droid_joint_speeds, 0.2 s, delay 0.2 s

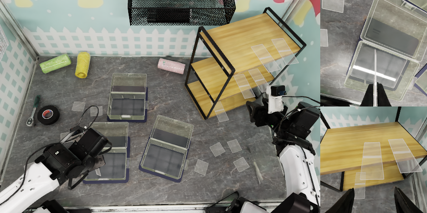R joints -29 75 46 -5 -37 -20, 370 -394 197, 87 20 -44, 21 -98 -2, 60. L joints -40 65 49 -61 -11 -60, 185 195 117, 29 1 -96, 37 -92 10, 7. Camera -5 -3 863, 47 -5 -88, -2 -100 4

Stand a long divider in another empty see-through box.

[0.00, 0.00, 0.00, 0.00, 0.00, 0.00, 0.34, -0.01, 0.01, 0.02, -0.02, 0.00, 0.00, 1.00]
